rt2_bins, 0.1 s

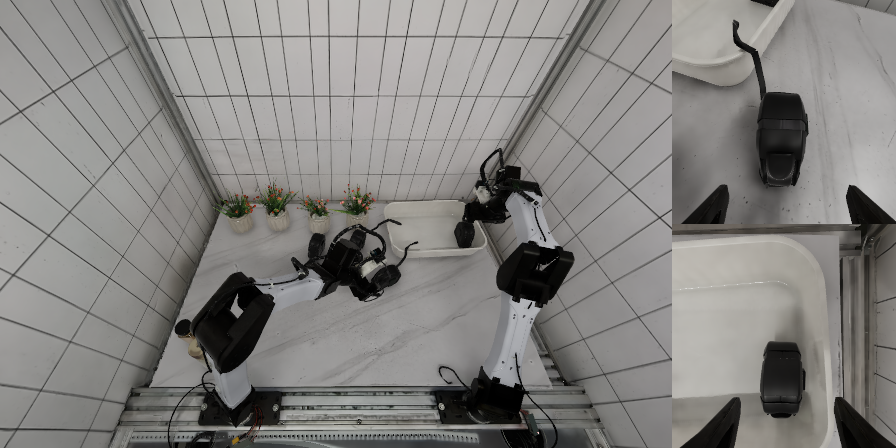R 537 -443 124, 39 -2 -92, -3 -100 0, 68. L 325 -56 84, 27 -72 -63, -92 -38 3, 79. Camera -53 61 796, 65 0 -76, 0 -100 0

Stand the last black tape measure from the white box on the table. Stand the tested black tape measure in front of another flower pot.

0 128 128 128 128 128 128 71 128 128 128 128 127 128 37
